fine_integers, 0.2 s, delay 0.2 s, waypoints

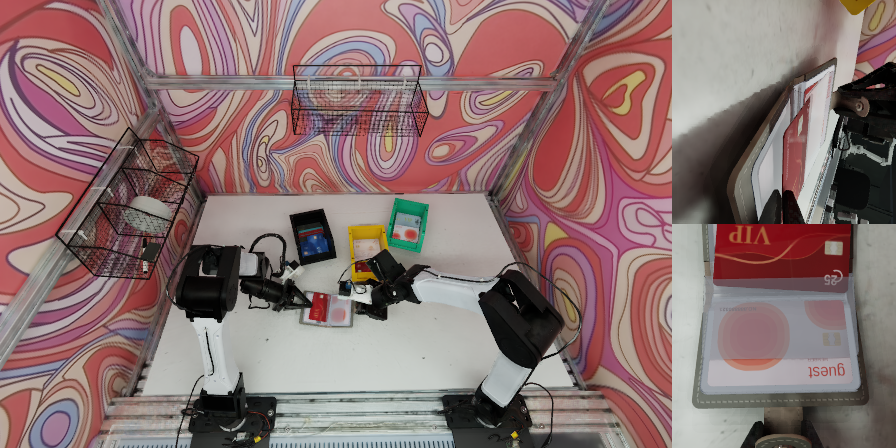R 256 -10 34, 8 53 -85, 99 -11 3, 22. L 274 139 24, -16 -89 -43, -7 -43 90, 0. Camera -130 61 878, 64 -1 -77, -1 -100 0
25586,-1036,3381,-20235,-18228,-6078,2186,27374,13909,2406,20147,-1759,-1187,7

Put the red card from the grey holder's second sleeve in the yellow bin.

24603,-2483,2106,-20736,-18169,-5105,856,27610,14019,2604,20121,-1435,-1164,0
